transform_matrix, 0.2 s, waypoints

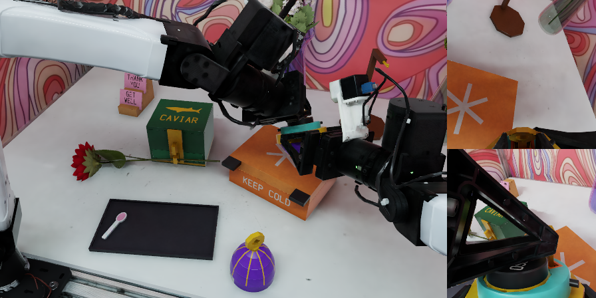R 262 -135 189, 63 74 -24, 69 -68 -25, 80. L 296 -118 215, 63 -51 -59, -23 -84 49, 19. Camera -243 -130 566, 74 20 -64, 26 -97 0
right matrix: 0.347 0.693 0.632 0.262 0.005 -0.675 0.738 -0.135 0.938 -0.253 -0.237 0.189; gripper: 0.080
left matrix: 0.746 -0.225 0.627 0.296 0.171 -0.845 -0.507 -0.118 0.644 0.486 -0.592 0.215; gripper: 0.019

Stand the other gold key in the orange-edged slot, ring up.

right matrix: 0.346 0.693 0.632 0.262 0.005 -0.675 0.738 -0.135 0.938 -0.252 -0.237 0.189; gripper: 0.040
left gripper: 0.035
